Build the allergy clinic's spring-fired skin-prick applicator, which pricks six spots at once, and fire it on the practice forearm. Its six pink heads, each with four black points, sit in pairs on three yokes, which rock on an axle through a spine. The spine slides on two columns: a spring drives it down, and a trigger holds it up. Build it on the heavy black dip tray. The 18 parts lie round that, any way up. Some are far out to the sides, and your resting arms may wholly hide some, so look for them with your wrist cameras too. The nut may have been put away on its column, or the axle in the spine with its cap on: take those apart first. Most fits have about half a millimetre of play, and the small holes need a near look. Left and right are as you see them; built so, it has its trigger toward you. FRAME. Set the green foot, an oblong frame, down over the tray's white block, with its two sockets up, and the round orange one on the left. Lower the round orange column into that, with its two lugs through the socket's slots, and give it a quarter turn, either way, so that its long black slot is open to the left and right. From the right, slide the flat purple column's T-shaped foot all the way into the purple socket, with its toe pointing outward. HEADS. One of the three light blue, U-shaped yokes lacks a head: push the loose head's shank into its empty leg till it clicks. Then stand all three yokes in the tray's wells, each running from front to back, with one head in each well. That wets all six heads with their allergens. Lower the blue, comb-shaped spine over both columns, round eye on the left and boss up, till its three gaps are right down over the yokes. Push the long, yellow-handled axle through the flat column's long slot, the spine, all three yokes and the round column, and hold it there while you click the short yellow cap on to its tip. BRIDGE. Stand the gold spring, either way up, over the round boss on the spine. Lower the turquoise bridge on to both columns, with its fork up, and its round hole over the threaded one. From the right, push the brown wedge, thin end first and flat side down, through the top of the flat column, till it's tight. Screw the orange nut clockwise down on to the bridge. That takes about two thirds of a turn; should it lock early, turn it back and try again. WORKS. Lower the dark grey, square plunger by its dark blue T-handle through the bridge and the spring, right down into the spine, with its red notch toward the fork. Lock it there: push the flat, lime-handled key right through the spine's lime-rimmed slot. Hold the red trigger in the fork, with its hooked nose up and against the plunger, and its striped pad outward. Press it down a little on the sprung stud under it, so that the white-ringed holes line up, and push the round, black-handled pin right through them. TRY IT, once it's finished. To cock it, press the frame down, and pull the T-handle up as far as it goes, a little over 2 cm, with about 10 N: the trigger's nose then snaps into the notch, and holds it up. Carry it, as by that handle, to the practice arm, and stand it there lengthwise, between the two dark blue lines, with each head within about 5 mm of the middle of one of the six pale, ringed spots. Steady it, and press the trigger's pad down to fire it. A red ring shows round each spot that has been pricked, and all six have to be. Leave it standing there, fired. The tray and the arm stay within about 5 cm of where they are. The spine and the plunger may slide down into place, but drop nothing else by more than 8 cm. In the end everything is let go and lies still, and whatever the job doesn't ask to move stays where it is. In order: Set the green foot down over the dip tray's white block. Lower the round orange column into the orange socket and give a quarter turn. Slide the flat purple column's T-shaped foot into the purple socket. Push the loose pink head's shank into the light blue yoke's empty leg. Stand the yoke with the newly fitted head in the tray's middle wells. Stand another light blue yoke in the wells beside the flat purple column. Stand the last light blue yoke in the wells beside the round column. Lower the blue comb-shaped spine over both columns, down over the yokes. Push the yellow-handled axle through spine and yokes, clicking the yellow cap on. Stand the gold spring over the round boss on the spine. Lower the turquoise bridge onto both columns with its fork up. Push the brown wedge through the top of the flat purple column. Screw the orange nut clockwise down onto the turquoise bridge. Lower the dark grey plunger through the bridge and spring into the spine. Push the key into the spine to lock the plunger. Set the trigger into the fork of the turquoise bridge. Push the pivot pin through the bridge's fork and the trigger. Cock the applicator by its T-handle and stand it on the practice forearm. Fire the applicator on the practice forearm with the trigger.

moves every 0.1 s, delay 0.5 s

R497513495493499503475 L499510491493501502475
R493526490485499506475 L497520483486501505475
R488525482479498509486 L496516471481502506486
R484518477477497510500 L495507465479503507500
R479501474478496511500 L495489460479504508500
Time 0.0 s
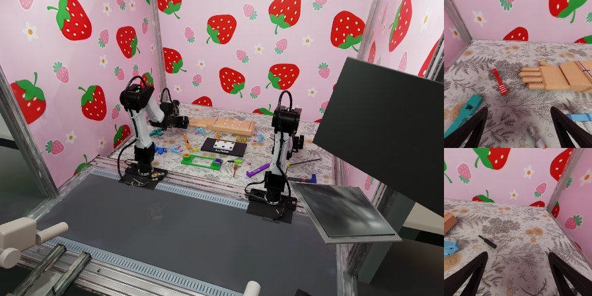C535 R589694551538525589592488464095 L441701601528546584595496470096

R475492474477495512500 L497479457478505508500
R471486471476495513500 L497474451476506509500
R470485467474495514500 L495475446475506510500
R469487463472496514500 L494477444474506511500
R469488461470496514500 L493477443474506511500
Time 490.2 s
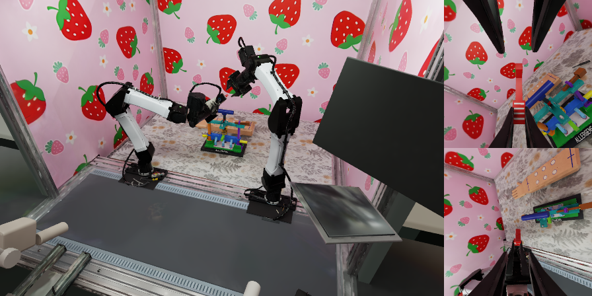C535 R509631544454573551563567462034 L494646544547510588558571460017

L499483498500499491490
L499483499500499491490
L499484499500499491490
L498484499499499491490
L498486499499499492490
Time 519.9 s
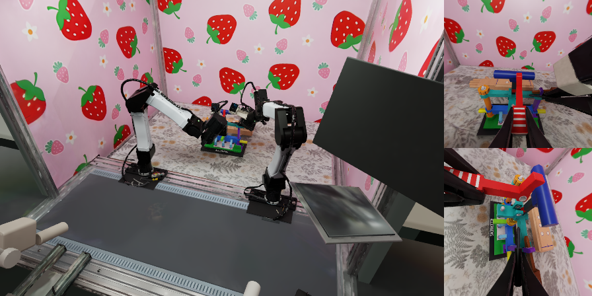C535 R521674546448563557535454582010 L501666539532513594595493469017

R500498501503500499491 L496506504502498506490
R500497501503500499491 L496506504502498506490
R500497501503500499491 L496506504502498507490
R500498501 L496505504502498506490
L496503503502498505490
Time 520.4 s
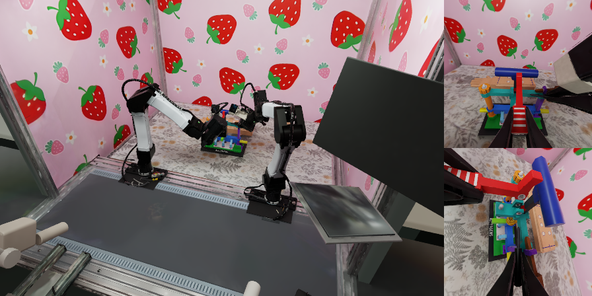C535 R520675547448564557535455582010 L500668540531513594595494470017

L496502502501499503490
R500497499 L497501501
R500497499
R500497499
R500498500
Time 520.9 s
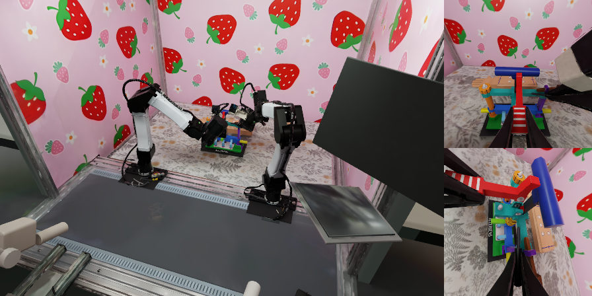C535 R520675547449564557535454582010 L500669540530513595595497470017

hold
hold
hold
L501500501
L501501502500499500490
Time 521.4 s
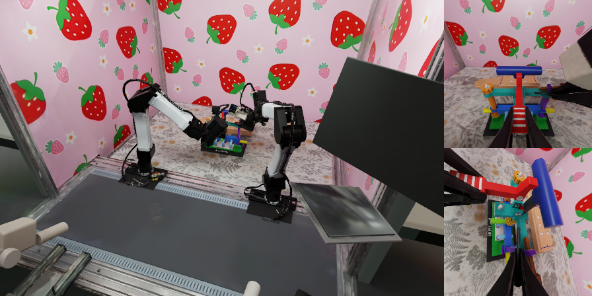C535 R520675547449563558534453581010 L499669541529513595596500471017

L502503502
L502505502
L503507502
L503507502
L503507502
L504506502
L504505501
L505504500
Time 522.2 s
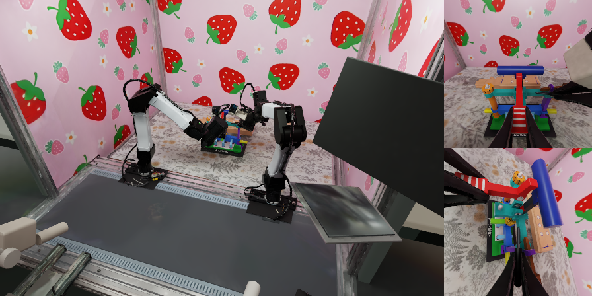C535 R520675547449563558534453581010 L499670542528513595596501472017

L505503499
L504503499
L504503499
L504503499
L504502499
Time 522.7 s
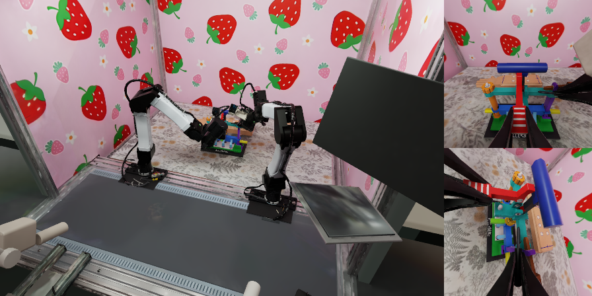C535 R520675547449563558534453581010 L498672543527513596596502473017

L503501499
L502501500
hold
hold
hold
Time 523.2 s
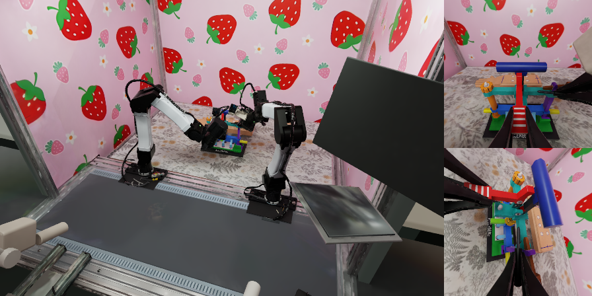C535 R520675547449563558534453581010 L499673543527513596596501473017

hold
hold
hold
L500500499
hold
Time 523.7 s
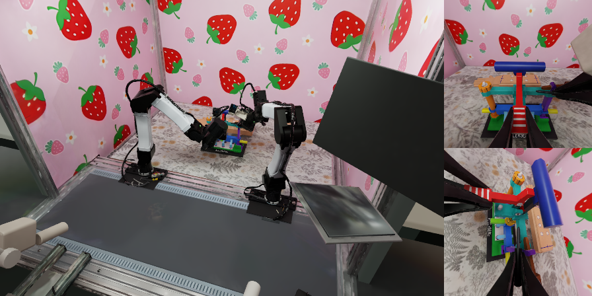C535 R520675547449563558534453581010 L500673543528513595596500472017

L501501499500501500490
hold
hold
hold
hold
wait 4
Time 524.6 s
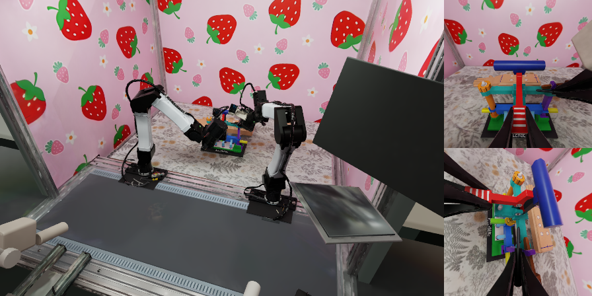C535 R520675547449563558534453581010 L500673543528513595596500471017

hold
hold
L500501500
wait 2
L500501500
L500501501
L500502501
hold
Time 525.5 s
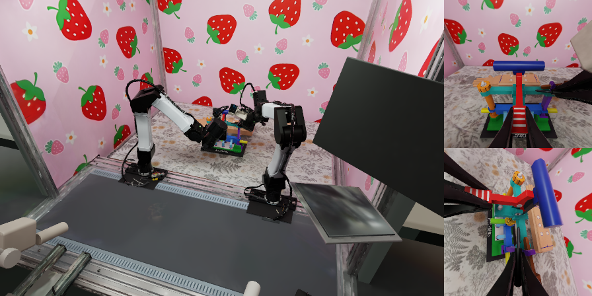C535 R520675547449563558534453581010 L500673543529513595596500471017

L501503502
L501504503
L500506504
L500506504
L500504503
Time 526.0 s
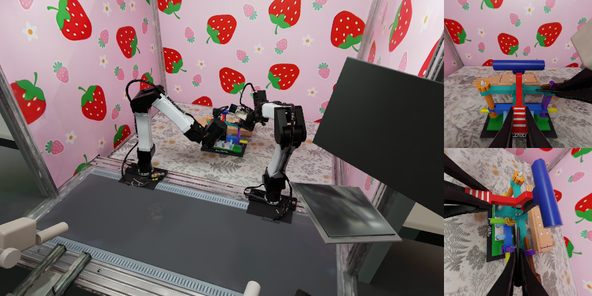C535 R520675547449563558534453581010 L500674543529513595596500471017

L501502502
L500500502
L500499502
L500499502
L500500502
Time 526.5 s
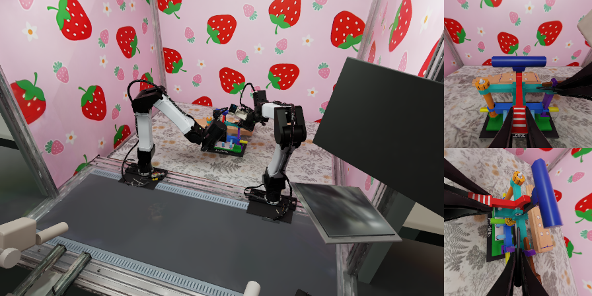C535 R520675547449563558534453581010 L500676543529513595596501471017

hold
hold
hold
hold
hold
R498499502501500501491 L500501500
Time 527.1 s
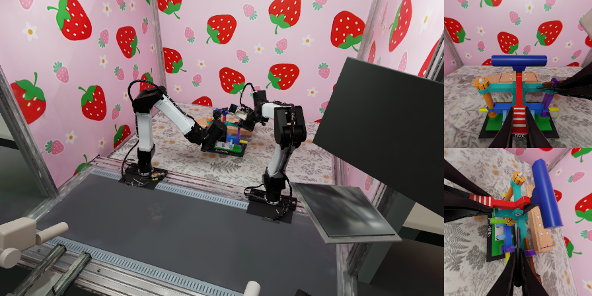C535 R520675547449563558534453581010 L500676543529513595596500471017

R496498504 L501502500
R496498504 L501502501
R493500504 L500503501
R492501504 L500504501
R491502504500499501491 L500506500
R495502504 L500506500
R498501504 L500505500
R498500503 L499505500
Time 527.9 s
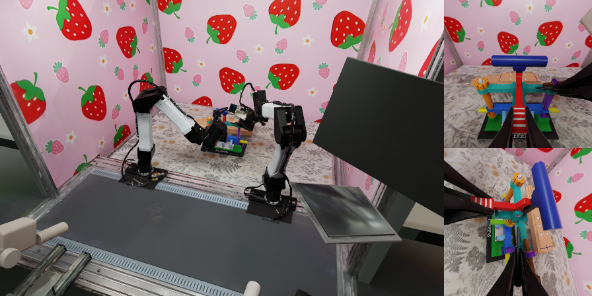C535 R520675547448563558534453581010 L500676544529513595596499471017

R498499503 L499505500
R499500503 L500504500
R499500503 L500503500
R499500503
R499499502
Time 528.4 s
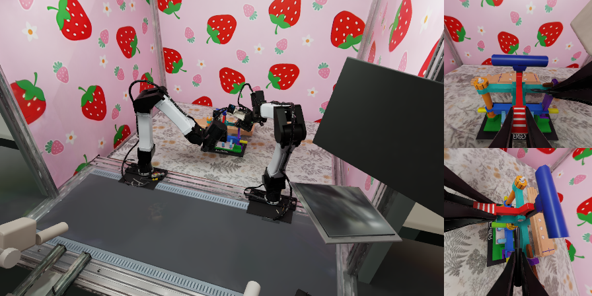C535 R518676548447563557533453582010 L500676544529513595596498471017

hold
hold
hold
hold
hold
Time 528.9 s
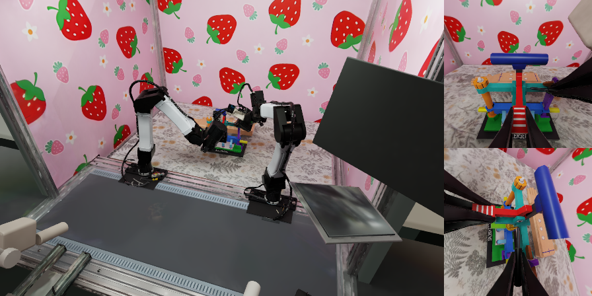C535 R517676548447562557534453582010 L500677544528513595596499471017

hold
R499500500
R497500501
R495500502
R495500502
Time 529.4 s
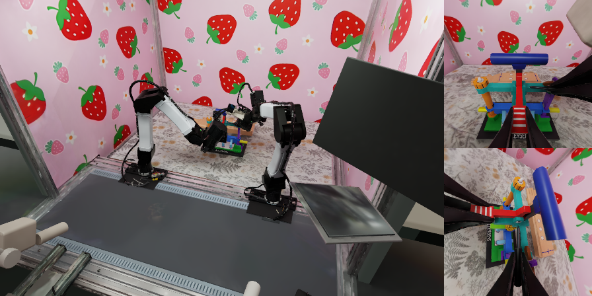C535 R517675548447562558534453581010 L500677544528513595596499471017

R497500502
R498500501
hold
hold
hold
hold
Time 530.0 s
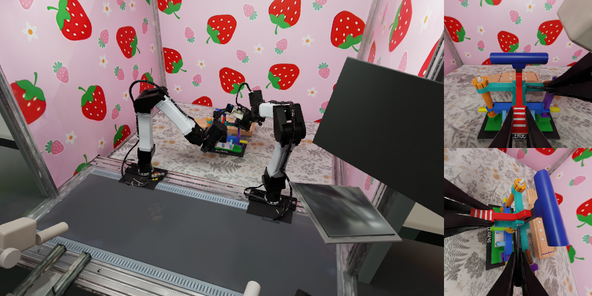C535 R516675549447562558533453582010 L500677544529513595596500471017

R500500501
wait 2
R499499501
hold
R499499501
R498500500
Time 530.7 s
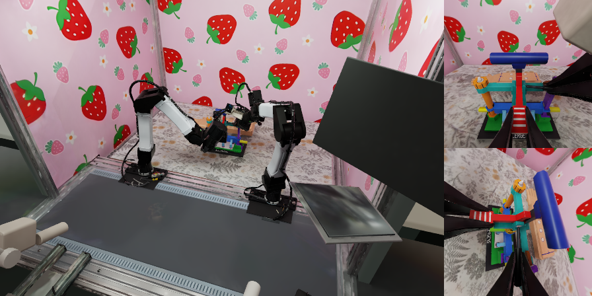C535 R515675549447562558534453581010 L500677544529513595596500471017

hold
R497501501
R497501502
R497500501
hold
hold
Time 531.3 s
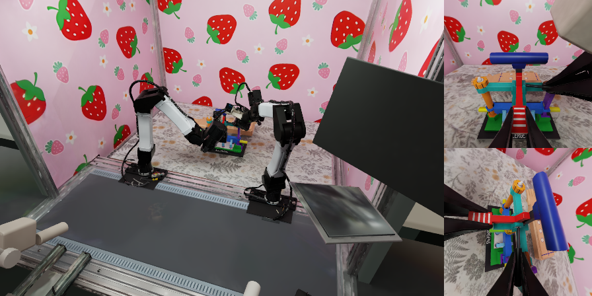C535 R515675549447562558534453581010 L500677544529513595596500471017

hold
hold
R499500501500498501491
R498500502500496500491
R496500503500494500491
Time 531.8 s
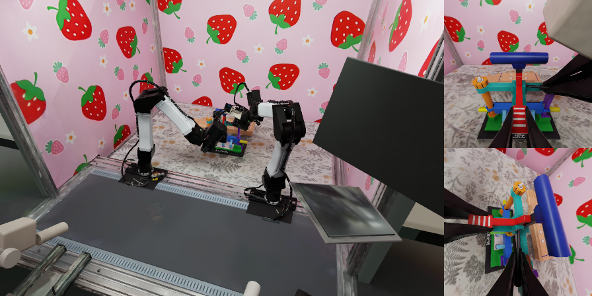C535 R514675550447562558534453581010 L500677544529513595596500471017

R495500504500493500491
R493500503500493500491
R492500502501492500491
R492500502501493500491 L501500498
R493500502501494500491
R493500502500495500491
R493500503500497500491
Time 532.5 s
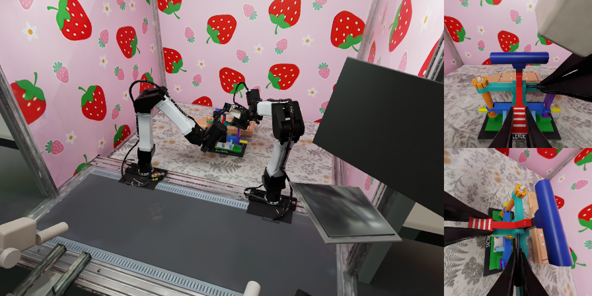C535 R512675551444562555530453583010 L500678544528513595596500472017

R493500502
R493500502
R495500501
R496500501
R498500501
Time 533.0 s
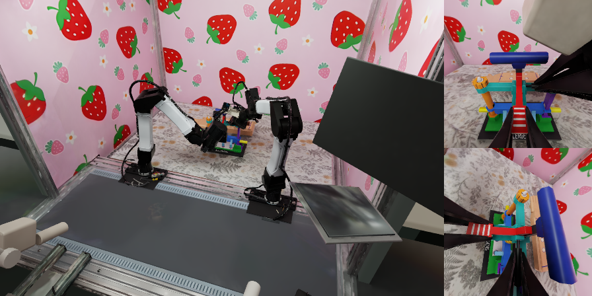C535 R510675552441562552526454585010 L500678544528513595596500472017

hold
hold
hold
hold
hold
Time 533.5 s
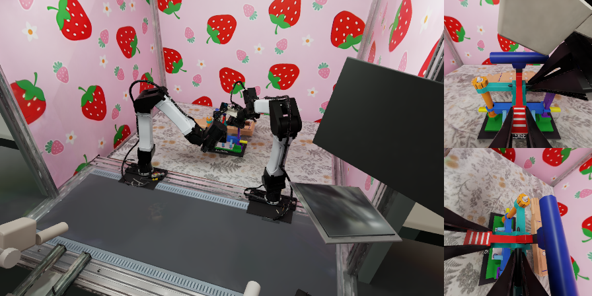C535 R507675553441562551524453585010 L500678544528513595596500471017

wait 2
R501502499500500500514 L500500500501500500514
R502504498500500500506 L500500500501500500514
R502504498 L500500500500500500512
R502505497 L501497500
R503506497 L501496500
R503506497 L501495500
R503506497 L501495500
R502506497 L501495500
R502505497 L501495500
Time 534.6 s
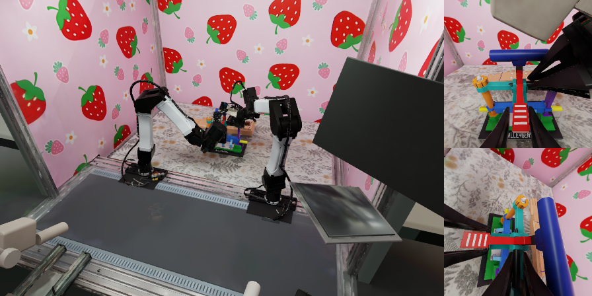C535 R507675553440561552525452584016 L500679544528514595596502471030

R501502497 L500496500
R501501498 L500497500
L500497500
L500497501
L500497500
L499498500
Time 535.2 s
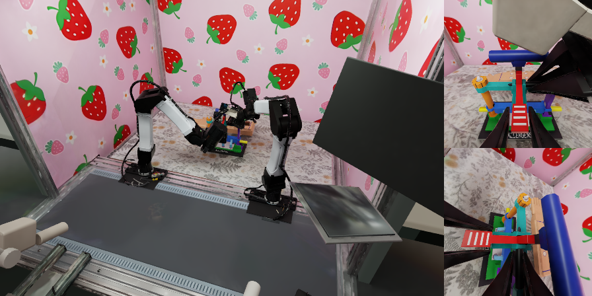C535 R507676553441562551524453585016 L500678544528514595596502471030

hold
hold
hold
hold
hold
hold
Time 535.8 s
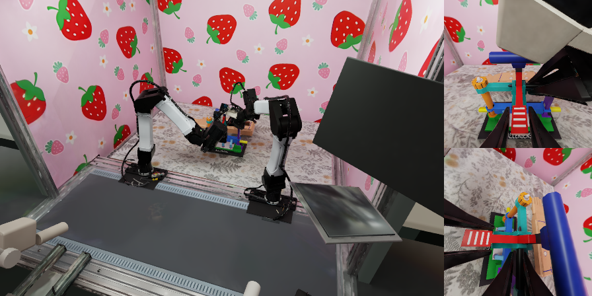C535 R507677552441562551524453585016 L500678544528513595596501471030

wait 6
L495503497500498501500
R500500501 L490505494500497502500
R502500496499500500500 L485505485500497503500
R504501492498499499500 L482502479
R509496487497499499500 L477495476497498496500
R514491484497499499500 L471492477495498492500
R516487481497498500500 L464489482493497487516
R516483480498497501500 L461488485491497484516
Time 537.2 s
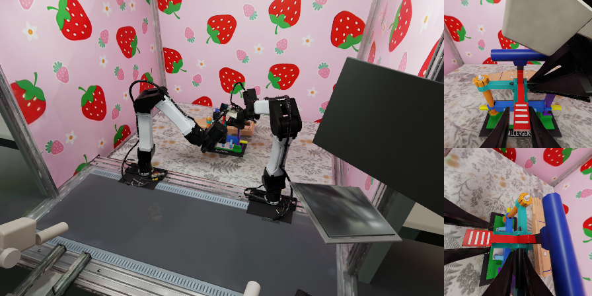C535 R507676552440562551524453585016 L498679542528515595596502472030

R516480484498496506500 L462490489490497482509
R517477489499496510500 L465491490488498480500
R519477498499498516527 L470495491487500480500
R519476504499499519527 L473499493487501480500
R513477509498498522514 L477503496488501481500
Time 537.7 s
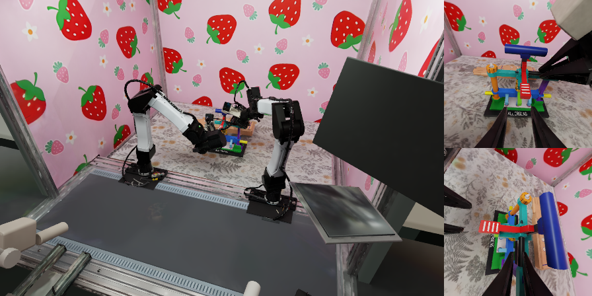C535 R511672547440562550523454586016 L493676532531519593595488471041

R507479512497497524500 L483504497488502481500
R500481515496496526500 L490504498488502480500
R497482517495496526500 L494503500488503479500
R493482517495494525500 L500501502488504478500
R491484516495493525500 L503501503489505478500
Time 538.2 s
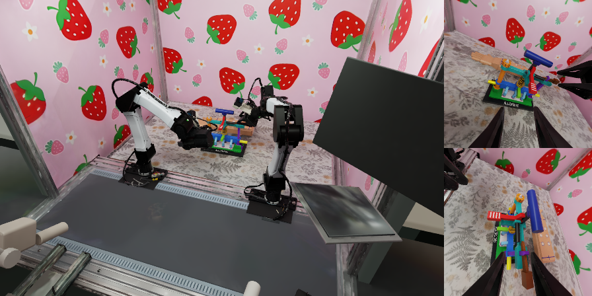C535 R521666545432554549531460586042 L482671528539523589585454475045

R489488514494492523500 L508499505490506478500
R488490512493492521500 L511498507490507478500
R487495510492491519500 L514497508491508477500
R487498509492491517500 L516495509492509476500
R486503509492493514500 L518493510493510474500
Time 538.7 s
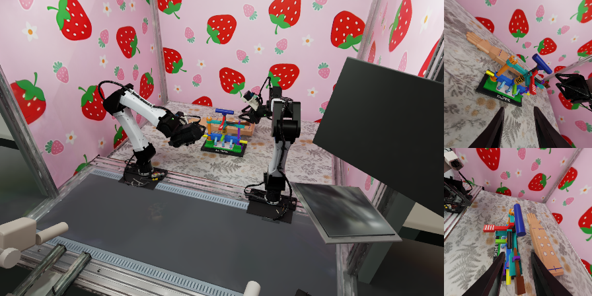C535 R522661549417534544537475589042 L476671528549524584567428482045

R484506508493494511500 L519491511494511473500
R482507508495495507500 L520488513496511472500
R482507509496497504500 L521486514497512471500
R483507508497498502500 L522485515498512471500
R483508506497499501500 L523487515499512473500
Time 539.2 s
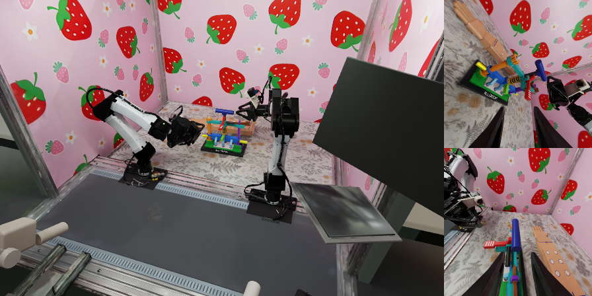C535 R519658553408516535534490594042 L477673533559519578543410490045

R489509507 L523490515500512475500
R495509508497502500500 L522492515500511478500
R499510509497503500500 L516487508501510481500
R500510509497503500500 L513488505501508486500
R500511509497503499500 L510492503501506490500
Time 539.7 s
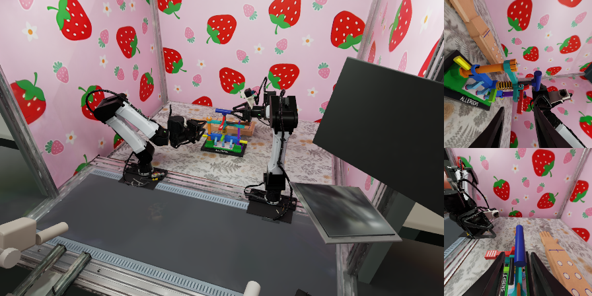C535 R512659554404510527527497596042 L481675544567505574513401495045

R500511509497503499500 L509501506500504495500
R500509507497503499500 L508504506500503498500
R500504505 L508502505500503498500
R499501502 L508500504500502498500
L509499505500502498500
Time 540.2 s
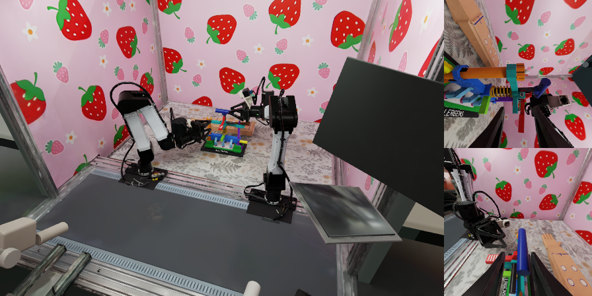C535 R511659554404509526526497597042 L486677549571497570500400496045

L509498506
L509497507501501498500
L509498505
L507498503
L505497502
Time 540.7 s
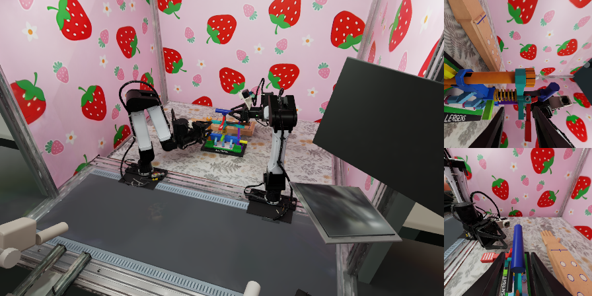C535 R511661556405511528528500596042 L487680552571498570500400497045

L504497501
L505497500
L505497500
L505497500
L504498500
